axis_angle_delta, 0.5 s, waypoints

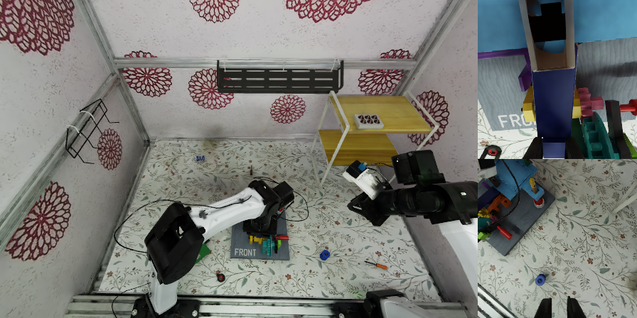R 227 -229 286, 41 32 -85, 62 -78 0, 16. L 218 20 99, 0 -1 -100, -13 -99 1, 15. Camera -74 76 833, 65 2 -76, 2 -100 -1

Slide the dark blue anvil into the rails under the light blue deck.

right position: -0.1 0.1 0.0; rotation: -0.21 0.02 0.98 0.4; gripper: 1.5
left position: 0.3 0.0 -0.4; rotation: -0.44 -0.45 0.78 0.8; gripper: 0.0
